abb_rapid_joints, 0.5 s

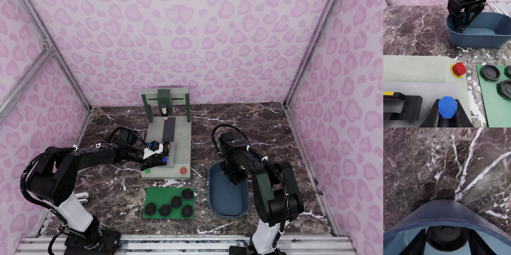R joints 20 101 64 -52 8 70, 296 -219 40, 6 -12 -99, -77 -63 3, 51. L joints -13 98 49 -8 54 52, 313 86 94, 11 -87 -48, -99 -12 0, 19. Camera -123 -116 898, 62 10 -78, 12 -99 -3
T_ROB_R: MoveAbsJ [19.8,101.2,64.2,-51.5,8.1,70.4], vmax, fine, tool0;
T_ROB_R: g_MoveTo 50.9;
T_ROB_L: MoveAbsJ [-13.2,97.6,48.5,-7.5,54.4,51.8], vmax, fine, tool0;
T_ROB_L: g_MoveTo 19.0;

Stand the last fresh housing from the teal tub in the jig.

T_ROB_R: MoveAbsJ [24.1,92.8,73.0,-59.8,10.8,59.2], vmax, fine, tool0;
T_ROB_R: g_MoveTo 37.8;
T_ROB_L: g_MoveTo 13.3;
